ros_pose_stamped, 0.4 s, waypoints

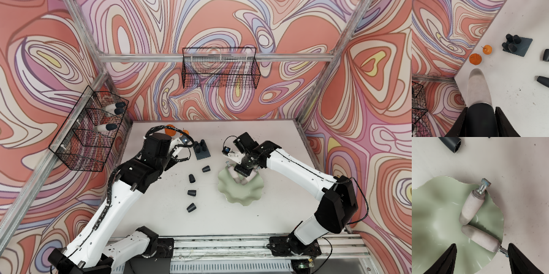R 307 -102 156, 34 11 -93, 82 -51 24, 60. L 301 213 313, 81 -3 -59, -49 -59 -64, 32. Camera -119 65 896, 63 0 -78, -1 -100 -1
right_pose: {position: {x: 0.3070, y: -0.1021, z: 0.1561}, orientation: {x: 0.850, y: 0.493, z: 0.179, w: 0.040}}
right_gripper: {position: 0.0597}
left_pose: {position: {x: 0.3014, y: 0.2127, z: 0.3133}, orientation: {x: -0.792, y: 0.408, z: -0.412, w: 0.193}}
left_gripper: {position: 0.0320}

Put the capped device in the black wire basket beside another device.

right_pose: {position: {x: 0.2963, y: -0.1371, z: 0.1437}, orientation: {x: 0.581, y: 0.771, z: 0.095, w: 0.241}}
right_gripper: {position: 0.0605}
left_pose: {position: {x: 0.3060, y: 0.2994, z: 0.3582}, orientation: {x: -0.864, y: -0.021, z: -0.466, w: 0.187}}
left_gripper: {position: 0.0000}
